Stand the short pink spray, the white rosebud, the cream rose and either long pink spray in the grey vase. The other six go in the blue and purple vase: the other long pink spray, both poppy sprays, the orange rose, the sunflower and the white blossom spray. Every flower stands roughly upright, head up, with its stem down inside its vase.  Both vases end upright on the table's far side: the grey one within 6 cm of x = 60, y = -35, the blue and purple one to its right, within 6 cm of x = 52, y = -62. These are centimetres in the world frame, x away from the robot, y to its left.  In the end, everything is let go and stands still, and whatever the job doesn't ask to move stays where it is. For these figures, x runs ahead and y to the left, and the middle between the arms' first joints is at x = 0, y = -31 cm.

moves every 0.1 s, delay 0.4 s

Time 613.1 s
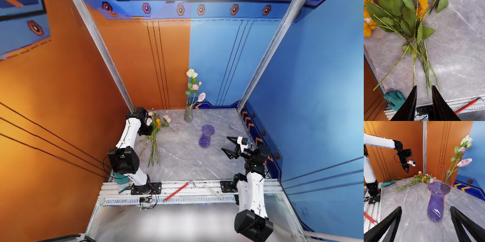C550 R567655338417504555555499583093 L439676367505599516599497484029

L490511487488500503500
L492510489489500502500
L494508490491500502500
L494507491492500502500
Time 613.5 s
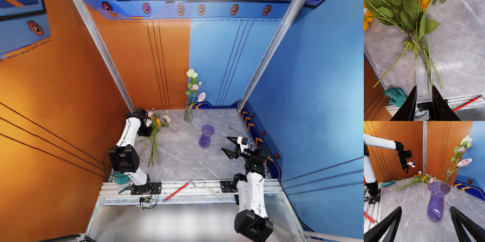C550 R567655338417504555555499583093 L437678365504599511599498486029

L494507491492500502500
L495507491492500501500
L495507492493500501500
L497505494495500501500
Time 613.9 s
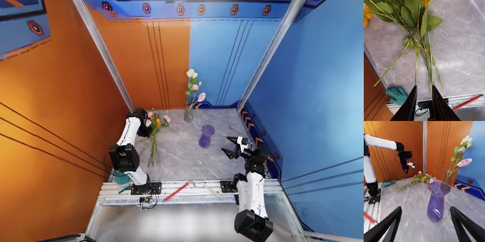C550 R567655338417504555555499583093 L436679365503600509599499486029

L498502496
L500500498
hold
hold
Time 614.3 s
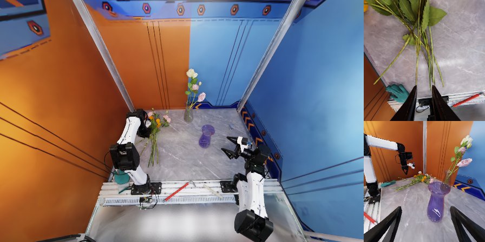C550 R567655338417504555555499583093 L435680363502600503599499486029

hold
hold
L497510512506501499500
L493521522511503498500
